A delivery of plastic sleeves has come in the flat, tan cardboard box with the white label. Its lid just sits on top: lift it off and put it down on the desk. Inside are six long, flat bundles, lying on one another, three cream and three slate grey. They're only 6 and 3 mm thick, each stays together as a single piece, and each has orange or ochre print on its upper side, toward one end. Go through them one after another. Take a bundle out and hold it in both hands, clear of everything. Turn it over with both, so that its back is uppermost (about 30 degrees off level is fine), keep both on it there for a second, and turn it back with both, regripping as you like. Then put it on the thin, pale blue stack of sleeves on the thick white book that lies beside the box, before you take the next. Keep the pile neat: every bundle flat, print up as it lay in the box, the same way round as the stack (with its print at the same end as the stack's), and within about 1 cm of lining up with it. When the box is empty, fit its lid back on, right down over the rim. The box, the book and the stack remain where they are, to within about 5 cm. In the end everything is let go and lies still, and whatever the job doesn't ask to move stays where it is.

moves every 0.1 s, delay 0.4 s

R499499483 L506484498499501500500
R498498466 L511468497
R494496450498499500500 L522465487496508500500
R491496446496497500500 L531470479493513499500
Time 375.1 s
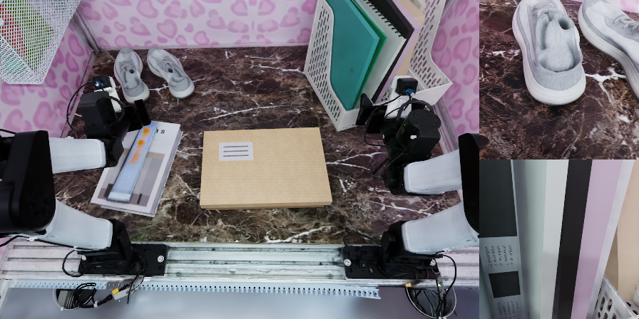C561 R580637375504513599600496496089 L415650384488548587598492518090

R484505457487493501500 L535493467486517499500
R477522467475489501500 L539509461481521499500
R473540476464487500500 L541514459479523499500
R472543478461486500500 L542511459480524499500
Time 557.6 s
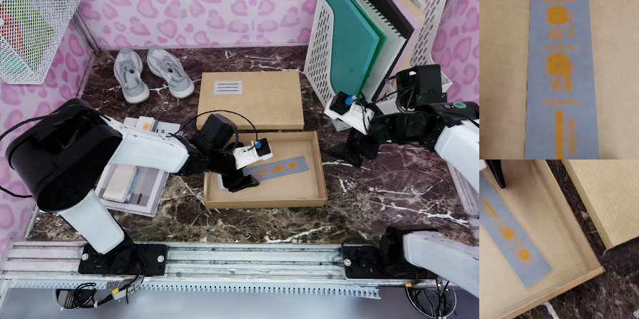C561 R546635343442572537542488590089 L503671339563577514519502402067

L497505499
L497505498
L497505498
L496505498
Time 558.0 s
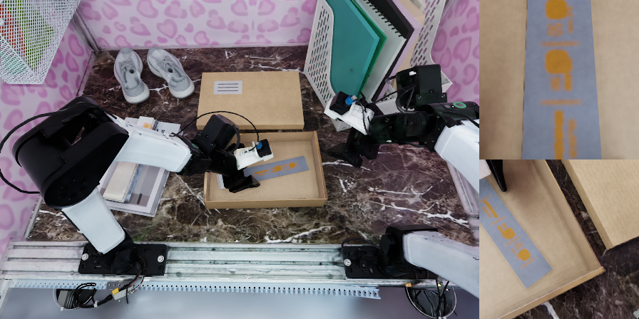C561 R546635343442572537542488590089 L503673339562577513519501402067

L496505498
L496505498
L496505498
L496504498
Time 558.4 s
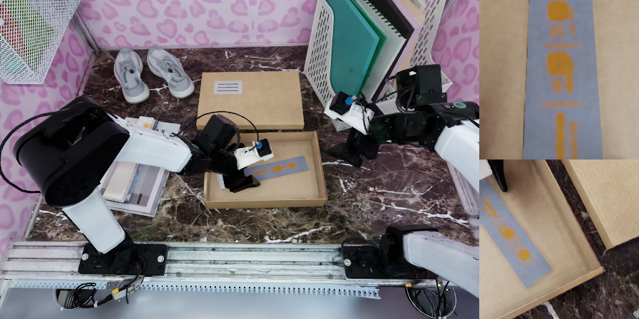C561 R546635343442572537542488590089 L503673339563577513520500402067

L496504498
L496504498
L496504498
L496506498499500503500
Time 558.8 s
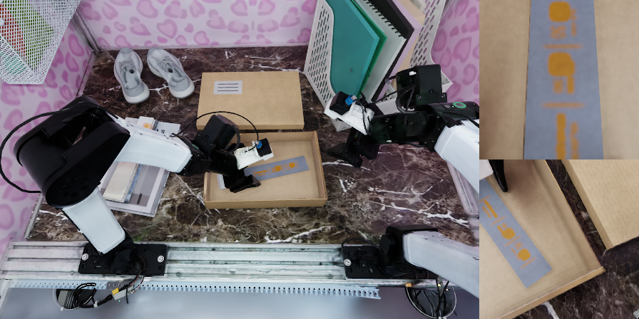C561 R546635343442572537542488590089 L503673340563577513520500402067

L496507498498500503500
L496507498498500503500
L497507497498500503500
L496507498498500503500
L496507498498500503500
L496507498498500503500
L496507498498500503500
L497506498498500503500
L496506498498500503500
L497506498498500503500
L497506498498500503500
L497506498498500502500
L497506498
L497506498498500503500
L496508498498500503500
L496509498498500503500
L497509497498500503500
L496509497498500503500
L496509497497500503500
L496509497497500503500
L496509497497500503500
L496509497497500503500
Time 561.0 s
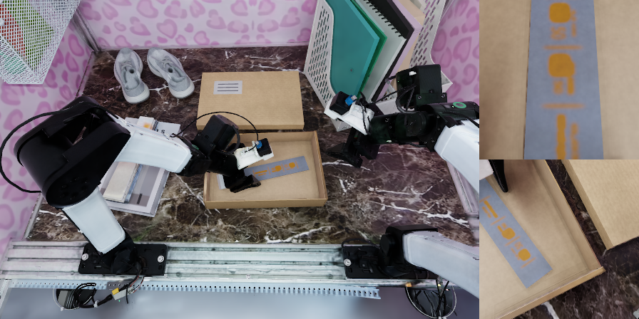C561 R546635343442572537542488590089 L503673340563576513520500402067

L496509497498500503500
L496509498498500504500
L496509497498500504500
L496509497497500503500
L496509497497500503500
L496509497497500503500
L496509497497500503500
L496510497497500504500
L496512497497500504500
L496511498497500504500
L496511497497500504500
L495511496497500504500
L495511496497500504500
L495510496497500504500
L495511496497500504500
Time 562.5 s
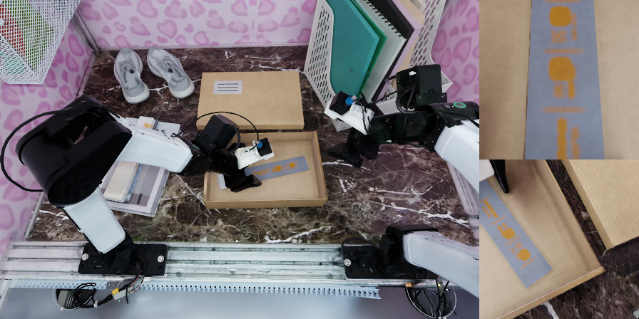C561 R546635343442572537542488590089 L504673340564576513520500402067

L495511496497500504500
L495511496497500504500
L495511496497500504500
L495511496497500504500
L495511496497500504500
L495511496497500504500
L495511496497500504500
L494512496496500505500
L494514496496500505500
L495513496496500505500
L494513495496500505500
L493513495496500505500
L493513495496500505500
L493513495496500505500
L493513495496500505500
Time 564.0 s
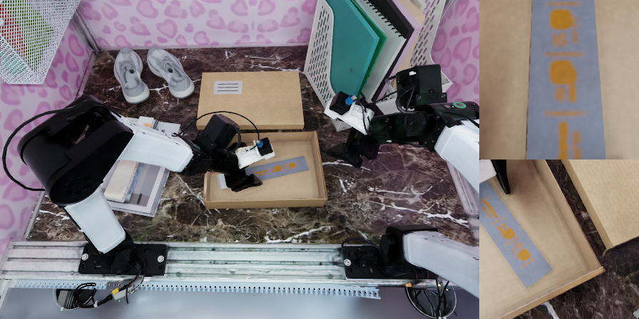C561 R546635343442572537542488590089 L504673340564576513519500402067

L493513495496500505500
L493513495496500505500
L493513495496500505500
L493513495496500505500
L493513495496500505500
L493513495496500505500
L493513495496500505500
L493515495496500505500
L493516495496500506500
L493516495496500506500
L492516494496499506500
L491516494496499506500
L491516494496499506500
L491516494496500506500
L491516494496500506500
